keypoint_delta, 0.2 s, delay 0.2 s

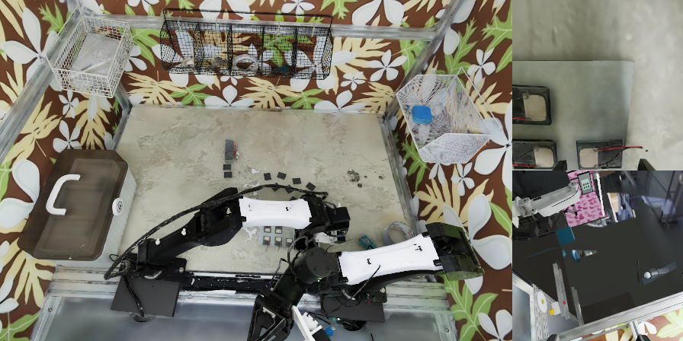R 7 605 -9, -57 -16 -80, -13 -95 29, 44. L 167 897 278, 2 100 1, -9 1 -100, 40. Camera 926, 1 85 52, 100 -2 0

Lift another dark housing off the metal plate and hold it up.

R500500500500500500500500500 L500515500492499503490500494
